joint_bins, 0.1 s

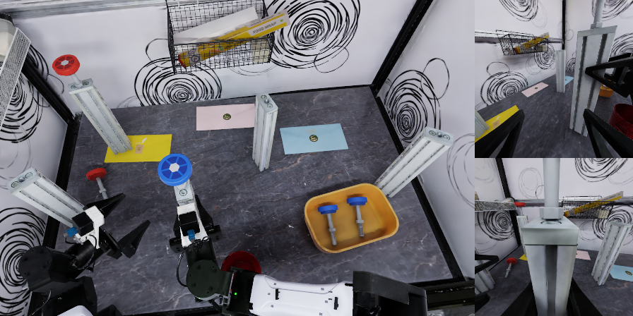R joints 78 104 62 45 61 -2, 245 114 275, 96 28 3, 28 -96 -1, 30. L joints 26 41 10 33 71 0, 241 246 240, 71 -70 2, -70 -71 -4, 89. Camera 15 4 865, 50 1 -87, -1 -100 -1

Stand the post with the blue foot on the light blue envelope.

123 120 119 130 125 128 31 127 123 127 124 119 128 246
